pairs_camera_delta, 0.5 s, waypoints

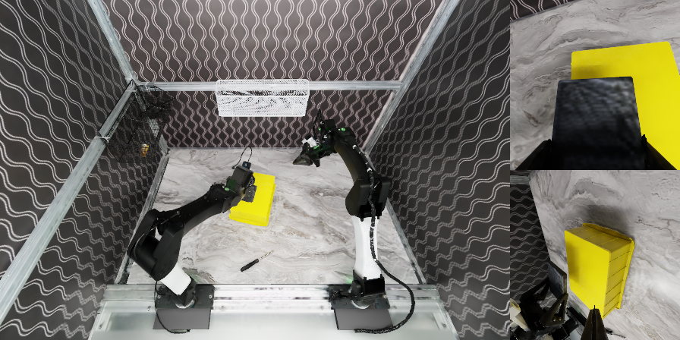R 178 -35 927, -72 35 59, 67 55 49, 0. L -51 75 896, 11 -7 99, 96 27 -9, 74. Camera 889, 0 -63 -78

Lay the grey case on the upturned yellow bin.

R: rotation rx=+0.1 ry=+0.0 rz=+0.0 grip=+1 | L: position x=+22 y=+17 z=+21 rotation rx=+4.1 ry=+2.7 rz=-1.7 grip=-40
